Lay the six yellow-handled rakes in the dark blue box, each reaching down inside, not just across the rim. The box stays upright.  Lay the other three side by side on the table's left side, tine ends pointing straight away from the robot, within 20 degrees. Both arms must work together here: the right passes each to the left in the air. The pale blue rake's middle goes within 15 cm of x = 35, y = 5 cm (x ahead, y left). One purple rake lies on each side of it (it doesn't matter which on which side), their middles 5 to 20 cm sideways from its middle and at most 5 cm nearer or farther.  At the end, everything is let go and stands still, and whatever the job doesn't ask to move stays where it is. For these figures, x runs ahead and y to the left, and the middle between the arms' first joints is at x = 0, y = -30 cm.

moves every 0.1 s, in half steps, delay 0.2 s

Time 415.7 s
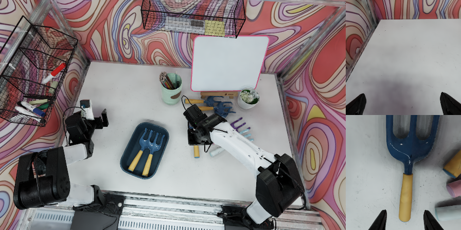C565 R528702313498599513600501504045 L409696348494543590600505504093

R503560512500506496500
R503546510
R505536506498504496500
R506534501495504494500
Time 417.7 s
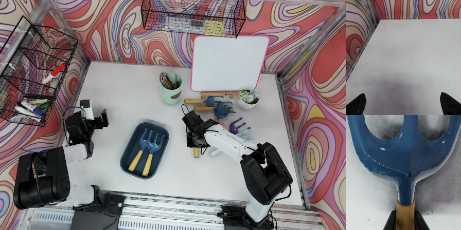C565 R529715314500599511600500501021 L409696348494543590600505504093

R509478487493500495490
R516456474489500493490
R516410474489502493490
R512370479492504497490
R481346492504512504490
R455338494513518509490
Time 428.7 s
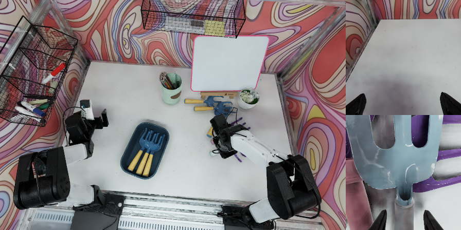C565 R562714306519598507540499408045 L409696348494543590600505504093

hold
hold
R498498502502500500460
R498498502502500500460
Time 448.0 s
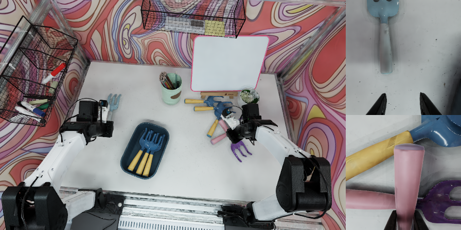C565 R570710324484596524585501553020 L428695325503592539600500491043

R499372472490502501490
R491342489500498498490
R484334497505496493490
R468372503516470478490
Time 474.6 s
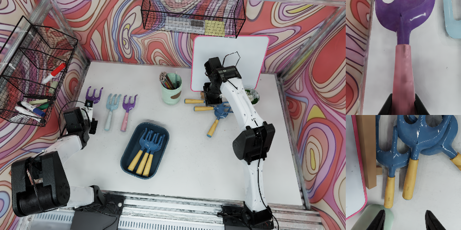C565 R543690359498599516509516402049 L398705340474572564593537496023

R529532467481516488500 L518556456477504492518
R522524474485510491500 L519560446473502490500
R512514479489506495500 L540540436469504487500
R505508486492502497500 L562518426464506481500
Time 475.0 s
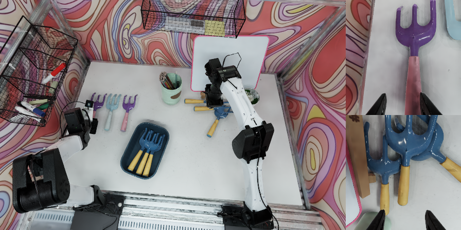C565 R547693356503599510503510401049 L397706340473571565593537497043

R501506492 L583488398474512460500
R500504496 L593464377487514441500
R496496502 L571472381493510444500
R495488507506498503500 L550504387488504453500
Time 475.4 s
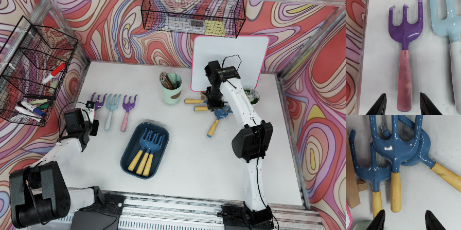C565 R548696354505600504502504400049 L403696335482572567595530494043

R497486506506498503500 L546546413477506464500
R497488506506498503500 L544568434471506472500
R497488506 L543570448472508476500
R496488504 L538566452474506480500
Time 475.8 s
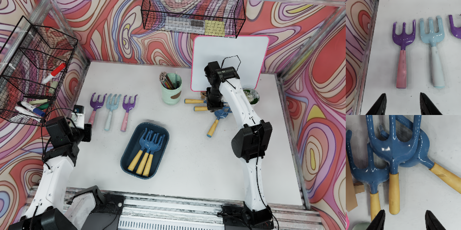C565 R548696354505600505502504400049 L405688326490569572598519495043

R496486502 L534560457476506482500
R498486502 L532560457476504484500
R498484500 L527550463479504486500
R498486500 L518534474485502489500
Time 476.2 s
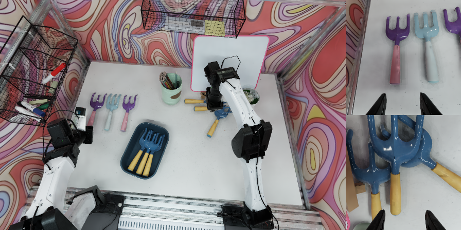C565 R548696354505600505502505400049 L407692324494573568599514493043

R498492500 L509518485489502495500
L505512491494502497500
R500504500 L504506496
R500504500
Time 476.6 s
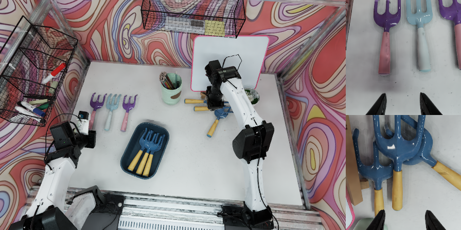C565 R547694355504600507503507400049 L409696320498577564599509492043

R500504500
R500504500 L496498502
R500504500 L496498502
R500504500 L498498504
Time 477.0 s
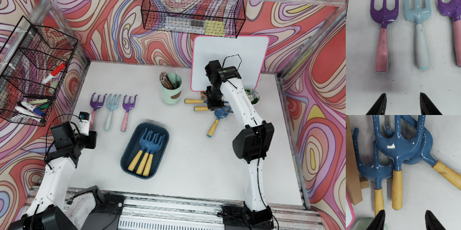C565 R547694355504600507503507400049 L410697320499578563599508491043

R500504500 L498498502
L498496504
R500504500 L498496504
R500504498 L498496504
R500506498 L498496504
R502506498 L498496504
R502506498 L498496502
R500506498 L498496502
R500506498 L498496502
R489528515500504500500 L498496502
R477550530500508500500
R473582539502508500500
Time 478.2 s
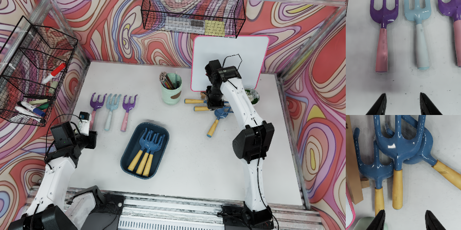C565 R547693355504600508503508400049 L410697320499578563599509491043

R477604534500508500500
R486596517498504498500
R487578513
R491558507500500500500
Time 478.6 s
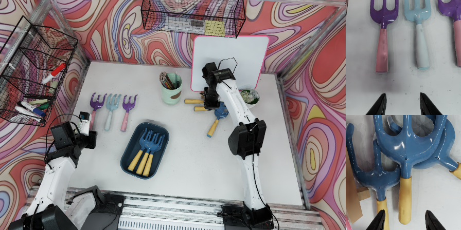C565 R546706360504600506499507400049 L410697320499578563599509491043

R492546503
R492528505502500500500
R494528499
R492518501
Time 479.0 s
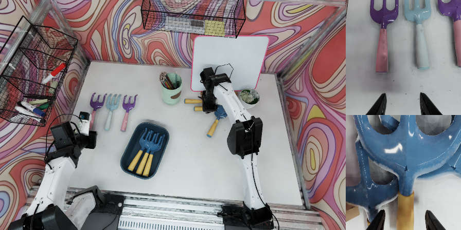C565 R546713359505600505499505400049 L410697320499578563599509491043

R494516501
R494510501
R494510501
R494510501
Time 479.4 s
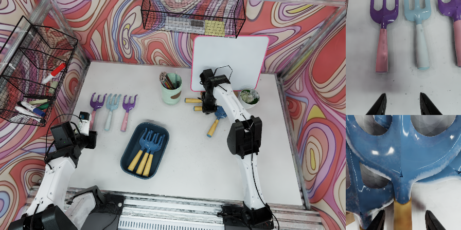C565 R546714359504600505499505400049 L410697320499578563599509491043

R494508501
R494506501
R496504500
hold
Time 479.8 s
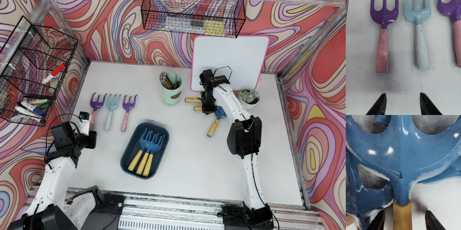C565 R545715360504600505499505400049 L410697320499578563599509491043

hold
hold
hold
R502500498500500498460
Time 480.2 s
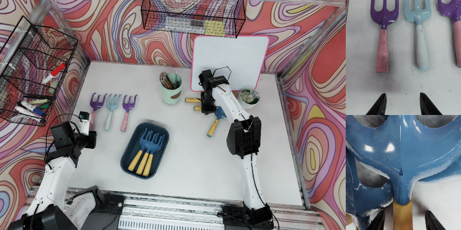C565 R545715360504600506499506400049 L410697320499578563599509491043

R502500498500500498460
R502500500500500498471
R500498500498500500479
R500498500498500500479
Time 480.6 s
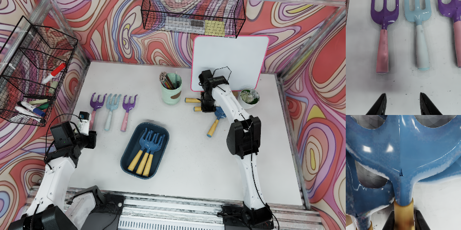C565 R545715360505600506499506400023 L410696320499578563599509491043

R500498500498500500479
R482490500498502498490
R464480499
R458438506512500503490
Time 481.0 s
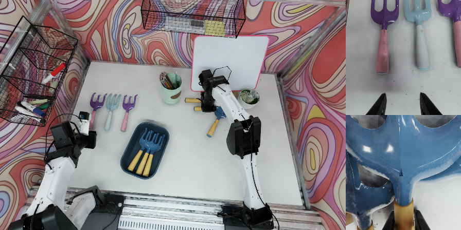C565 R545714360505600506498506400023 L410696320499578563599509491043

R464400505525498506490
R502370480525498506490
R532330475533498509490
R522334456531488509490
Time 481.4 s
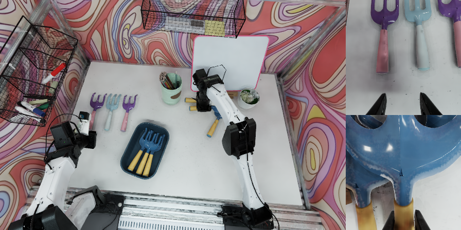C565 R539710357504600506500506400023 L410696320499578563599509491043

R500364438525474506490
R447426421514456503490
R399474407506440499490
R360494398502430500490
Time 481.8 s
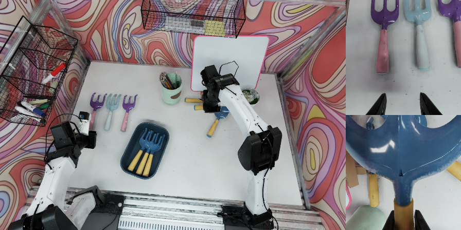C565 R541689346501599515507515401023 L410696320499578563599509491043

R352492399502428502490
R361478404504430504490
R367472406507432505490
R368472402505432506490
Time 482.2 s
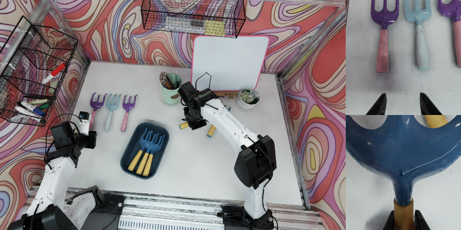C565 R518694327500599510543509410023 L410696320499578563599509491043

R368476396502432504490
R370478393500432502490
R368482396498432500490
R370496401498434498490
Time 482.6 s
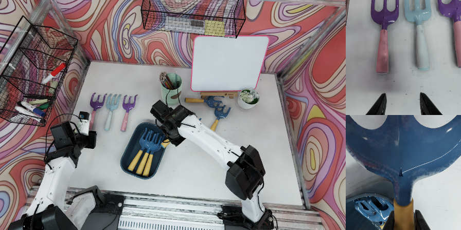C565 R496692310497599510572509431023 L410696320499578563599509491043

R379510403495436494490
R405510424496450496490
R423502447498464500490
R462494475498480502490
